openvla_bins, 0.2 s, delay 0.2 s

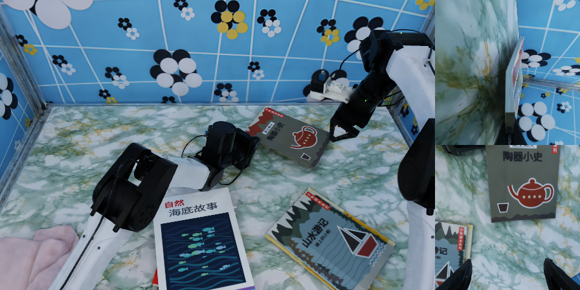R 293 -44 800, -20 52 83, 55 -64 54, 79. L 109 -13 954, 65 -31 70, 19 -82 -54, 4. Camera 716, 0 -68 -73

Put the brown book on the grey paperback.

128 127 128 128 128 128 214 128 128 128 127 128 127 0
